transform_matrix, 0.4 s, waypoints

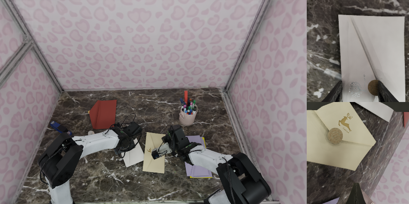R 320 -129 72, 60 32 -74, 60 44 67, 0. L 310 96 32, 34 14 -93, 39 -92 1, 55. Camera -106 -57 917, 63 -1 -78, -2 -100 0
right matrix: -0.536 0.598 0.596 0.320 0.841 0.436 0.319 -0.129 -0.069 0.672 -0.737 0.072; gripper: 0.000
left matrix: 0.857 0.391 0.335 0.310 0.367 -0.920 0.136 0.096 0.362 0.007 -0.932 0.032; gripper: 0.055

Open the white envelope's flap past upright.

right matrix: -0.536 0.597 0.597 0.320 0.842 0.436 0.319 -0.129 -0.069 0.673 -0.736 0.072
left matrix: 0.837 0.399 0.375 0.316 0.374 -0.917 0.139 0.097 0.400 0.024 -0.916 0.047; gripper: 0.053
